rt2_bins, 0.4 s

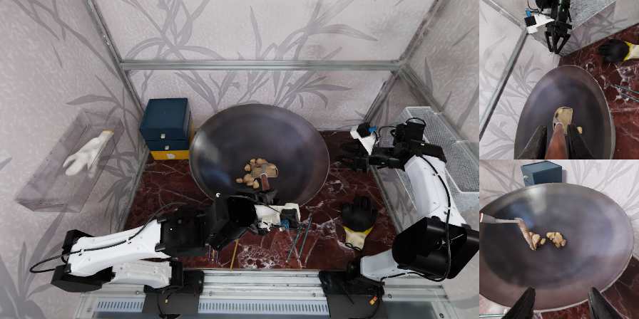R 351 -264 301, 48 76 -44, 84 -54 -1, 50. L 139 -8 387, 63 -70 -33, -64 -23 -74, 19. Camera -117 70 881, 60 1 -80, 1 -100 -1

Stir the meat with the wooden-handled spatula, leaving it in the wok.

0 128 128 128 128 128 128 109 114 127 103 133 129 129 255
